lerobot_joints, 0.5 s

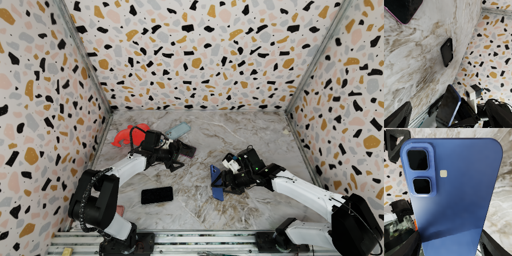R joints 33 73 40 -26 -39 45, 184 -59 125, 0 75 -66, 0 -66 -75, 71. L joints -17 88 49 -7 48 -65, 318 80 146, 23 -84 -48, 35 -39 85, 93. Camera -136 61 893, 64 -1 -77, -1 -100 1
{"right_j1.pos": 32.8, "right_j2.pos": 72.9, "right_j3.pos": 40.3, "right_j4.pos": -26.1, "right_j5.pos": -39.4, "right_j6.pos": 44.6, "right_grip.pos": 76, "left_j1.pos": -16.7, "left_j2.pos": 88.4, "left_j3.pos": 49.0, "left_j4.pos": -7.2, "left_j5.pos": 47.5, "left_j6.pos": -65.5, "left_grip.pos": 99}

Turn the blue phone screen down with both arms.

{"right_j1.pos": 39.8, "right_j2.pos": 75.8, "right_j3.pos": 46.0, "right_j4.pos": -43.4, "right_j5.pos": -20.7, "right_j6.pos": 43.4, "right_grip.pos": 64, "left_j1.pos": -17.3, "left_j2.pos": 105.0, "left_j3.pos": 72.3, "left_j4.pos": -32.4, "left_j5.pos": 27.4, "left_j6.pos": -69.7, "left_grip.pos": 100}
